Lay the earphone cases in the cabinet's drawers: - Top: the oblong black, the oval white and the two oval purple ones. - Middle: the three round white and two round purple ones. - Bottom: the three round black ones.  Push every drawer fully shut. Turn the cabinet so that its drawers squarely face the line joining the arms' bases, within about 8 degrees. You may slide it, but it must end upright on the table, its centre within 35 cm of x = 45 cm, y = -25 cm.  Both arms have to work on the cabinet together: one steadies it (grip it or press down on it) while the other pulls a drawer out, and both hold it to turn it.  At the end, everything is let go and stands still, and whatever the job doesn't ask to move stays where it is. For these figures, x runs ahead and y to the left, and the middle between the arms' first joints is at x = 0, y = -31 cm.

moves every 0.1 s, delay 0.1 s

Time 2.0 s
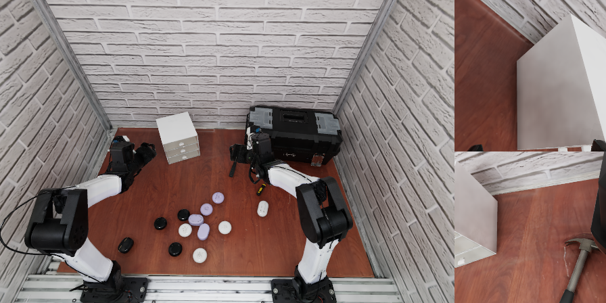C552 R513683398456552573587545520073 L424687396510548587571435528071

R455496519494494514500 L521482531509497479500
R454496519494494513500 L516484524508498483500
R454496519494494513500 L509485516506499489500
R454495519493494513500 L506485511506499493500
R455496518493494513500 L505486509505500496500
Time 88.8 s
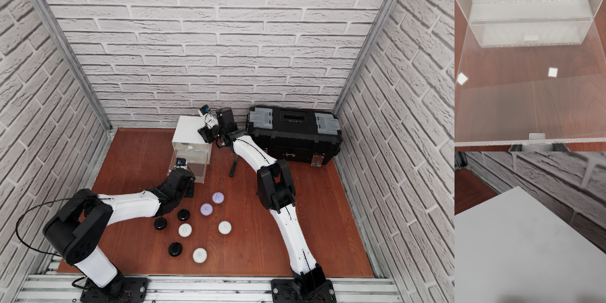C552 R477682424439548563571499570043 L462703368505565576600500493020

R499505499 L499499499500499499528
R499505499 L499499499500500499528
R499498499 L499499500500500500519
R499491499 L499503500
R499479499 L498505498
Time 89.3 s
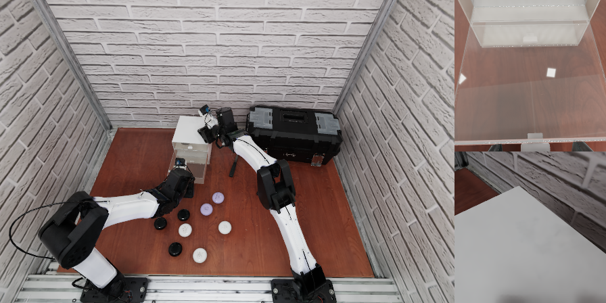C552 R477682424439549562571499570043 L463702367506565576600499493045

R499469500 L498504496
R498461502502501502500 L498504495
R497461504505501504500 L499502496
R496455507508501505500 L499495491
R495447509510501506500 L499489484
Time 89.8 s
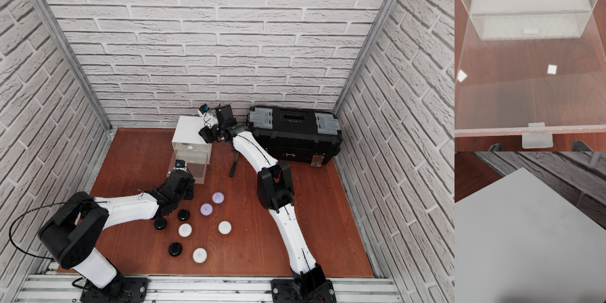C552 R478683421442559556571503571043 L462703365506566575600500492045

R495447511511501507500 L498488484
R494448512513501508500 L497490488
R494448513515501509500 L496495493
R494448514515501509500 L495499493
R493448514515501509500 L496501495
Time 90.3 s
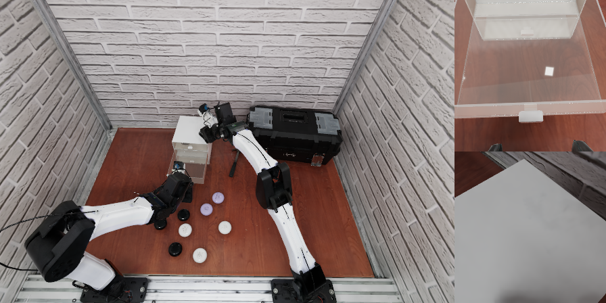C552 R479683420443562554571504570043 L462698360507565576600499492046

R493448514515501509500 L497500497
R493448515516501509500 L497501499
R493450516516501509500 L498501500
R493454515515501509500 L498500500
R493457514515501508500 L498500500
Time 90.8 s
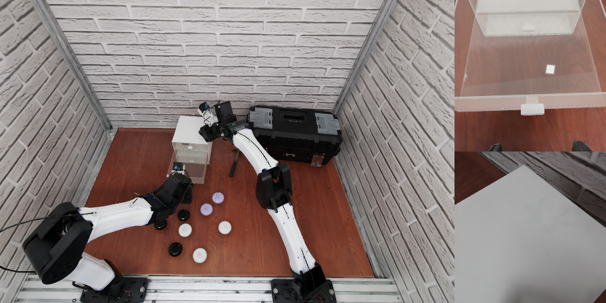C552 R479679420443560555571504570043 L462698359506566575600499492046

R494463512513500507500
R496469509511500505500
R497473507509500504500
R498477505507500504500
R499481503505500503500
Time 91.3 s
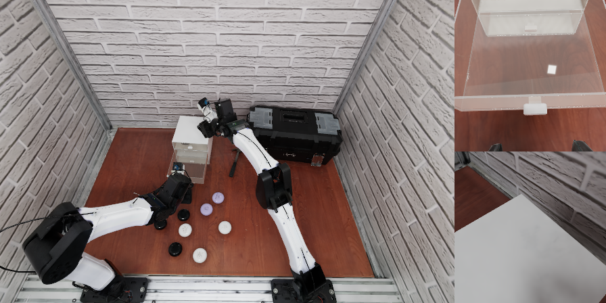C552 R477674423440553560572501570043 L462698359505565575600500493046

R500485501503500502500
R500490499
R500496499
hold
R500503499
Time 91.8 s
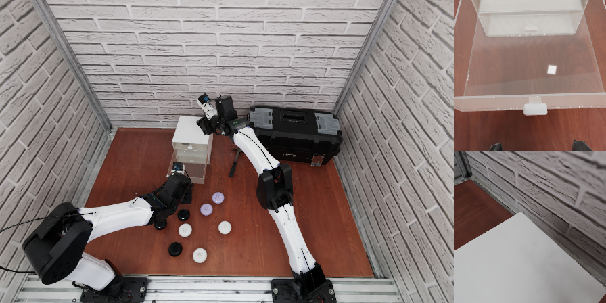C552 R477669424439550562572500570043 L462698359505565576600500493046

R500504499
R500504499
R500503499
R500504499
R500504499
R500504499
R500503500
R500503499
R500503499 L503501498499501500500
R500504499 L506502495497502500500
R500504500 L515505488494504501508
R500504499 L522507482490506501508
R500504500 L529507478488507501511
R500503500 L532507477486508501507
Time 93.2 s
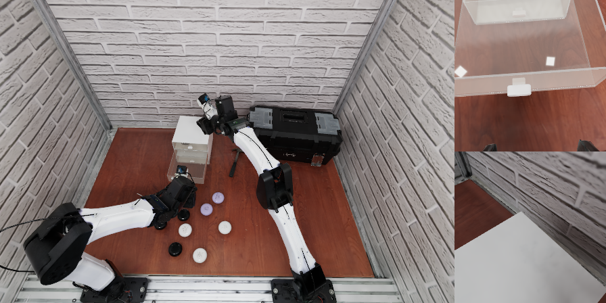C552 R477669424440550562572500570043 L467699354508570571599502487056

R500503500 L531512475484507502510
R500502500 L527517476483507503507
R500503500 L520517479485505503500
R500503500 L516515482487504502506
R500503500 L514512485489503502506
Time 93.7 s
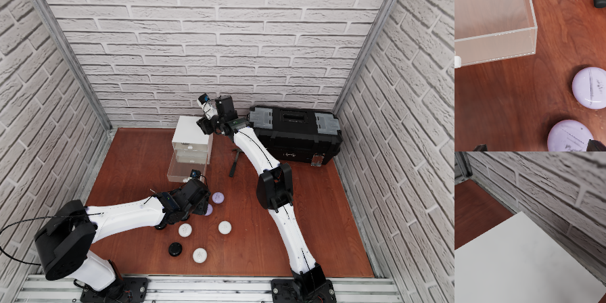C552 R477669424439550562572500570043 L476701346512580559597502478067

R500502500 L514510488490503501500
R500503501 L513509490491503501500
R500502500 L511509491492502501500
R500502500 L510508493493502501500
R500502500 L510507494494502500500
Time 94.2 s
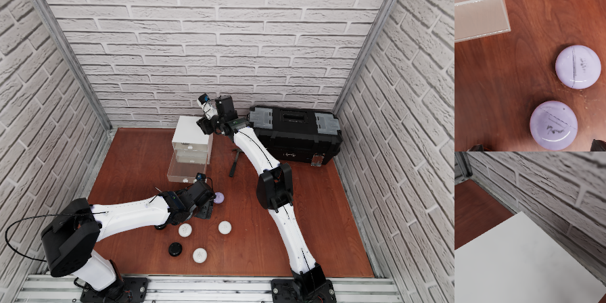C552 R477669424439550562572500570043 L479703342513584553597501475070

R500502500 L511507494494502500500
R500502500 L511507494494502500500
R500502500 L510506496495501500500
R500502500 L507505498496501500500
R500502500 L505505499496500500500
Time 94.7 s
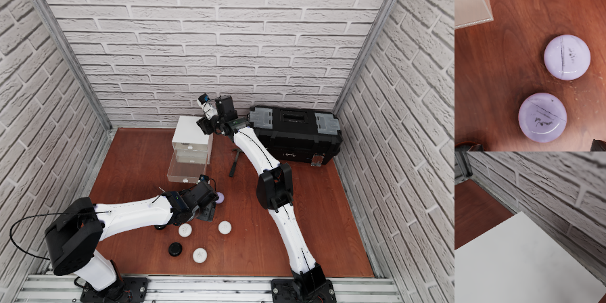C552 R477669424439550562572500570043 L481704340514586550596501472070

L505505499497500500500
L505504500
L504504500
L503502500
L502501500
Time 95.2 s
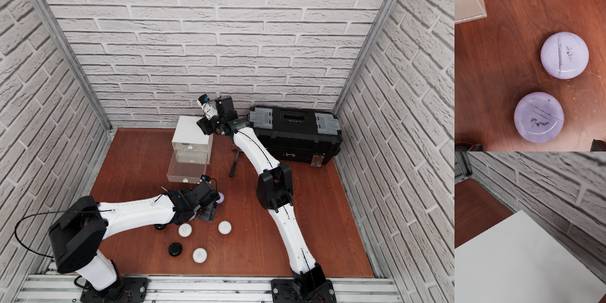C552 R477670423440550562572500570043 L482705340513587548596500472070

hold
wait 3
L500503501
L501507503
L503514506
L504520509
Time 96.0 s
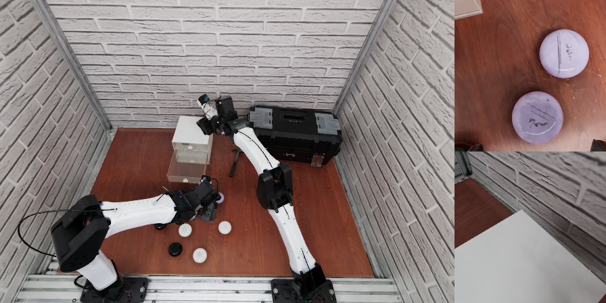C552 R477670423440550562572500570043 L483707340513588546596501472070

L504516509
L504515508
L502514508
L500515507
L497515506
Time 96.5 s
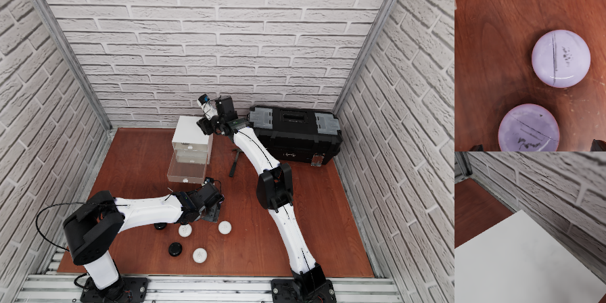C552 R477670423440550562572500570043 L486712342514587547596500473070

L496513504
L497512504
L496513503
L496513503
L495513502
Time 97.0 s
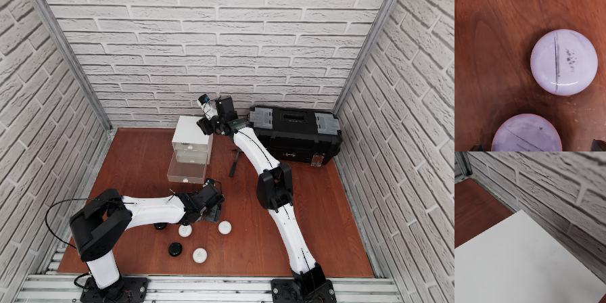C552 R477670423440550562572500570043 L486715343514587547596499473070

L495511502
L495509502
L494507502
L495506502
L494505501
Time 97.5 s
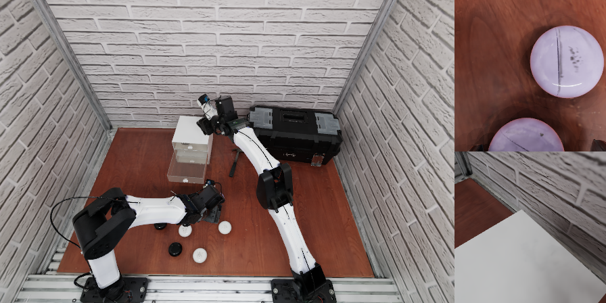C552 R477670423440550562572500570043 L486717343514587547596499473070

L494506501
L494505501
L495505500
L497502500
L499501500
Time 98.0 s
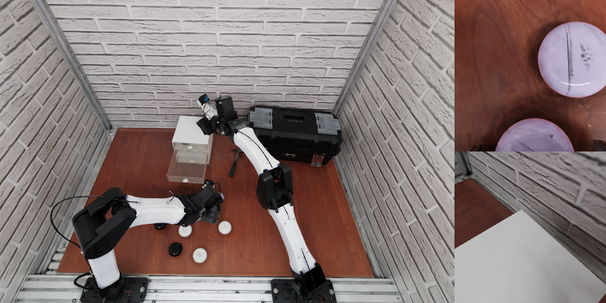C552 R477670423440550562572500570043 L485718343514587547596500472070

hold
hold
hold
hold
L500500500500500500493
L500500500500500500493
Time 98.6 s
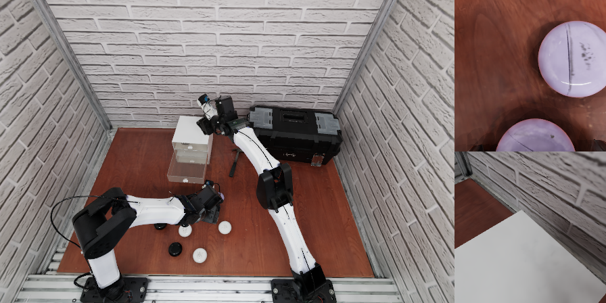C552 R477670424440550562572500570043 L485718344514587547596500472068

L500500500500500500486
L500501500500500500486
R503502497 L500493500500500500486
R506503494 L500485500500500500486
R512503486499501499500 L499470502500500500486
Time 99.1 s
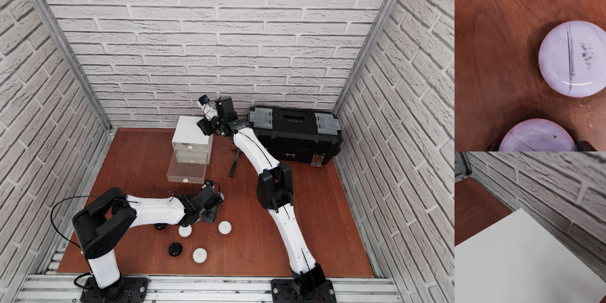C552 R478675422440553560572501570043 L485719343514587547596500472050

R516488483 L498456504500499499486
R516474485506502502500 L499449507501499498493
R517468488508502503500 L497445514503498496493
R518473488507503503500 L492448516503497496493
R520483487505503502500 L488452518502497496490
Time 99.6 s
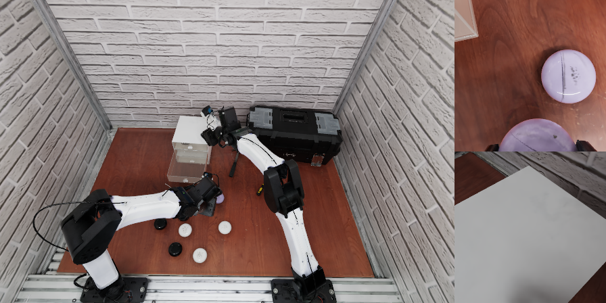C552 R482678413441556558572502570043 L483706347514587548597499475050

R522490485503503501500 L487453522503497495490
R524491485503504501500 L488453526503497494490
R523489487503504501500 L491457524504497494490
R525489484504504501500 L493463529504497493490
R526490482504504500500 L494469533504498493490
